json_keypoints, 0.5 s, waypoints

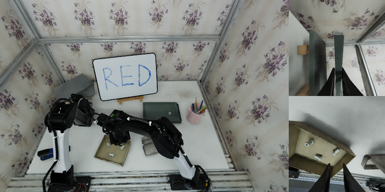R 189 50 75, 0 -1 -100, 26 -97 1, 26. L 500 390 120, 68 73 7, -3 -7 100, 12. Camera -146 -66 863, 65 -2 -76, -2 -100 0
{"right": {"points": [188.8, 50.5, 195.2, 182.9, 71.9, 75.1, 194.8, 27.7, 75.3]}, "left": {"points": [418.3, 302.8, 111.4, 499.4, 389.3, 135.8, 500.4, 391.4, 103.5]}}

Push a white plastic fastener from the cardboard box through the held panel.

{"right": {"points": [182.1, 57.3, 195.3, 164.6, 72.0, 75.4, 198.1, 41.1, 75.3]}, "left": {"points": [418.3, 302.8, 111.8, 499.7, 389.7, 129.9, 500.3, 391.0, 110.0]}}
